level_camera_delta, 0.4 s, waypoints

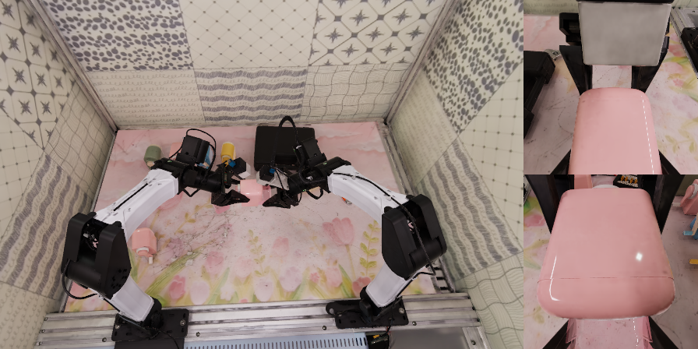R 17 745 411, -79 62 -3, -4 -1 100, 54. L -47 711 408, 84 54 4, 5 -2 -100, 54. Camera 906, 0 84 55, 100 0 0

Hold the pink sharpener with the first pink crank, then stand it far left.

R495502500498497502481 L500500500499500500483
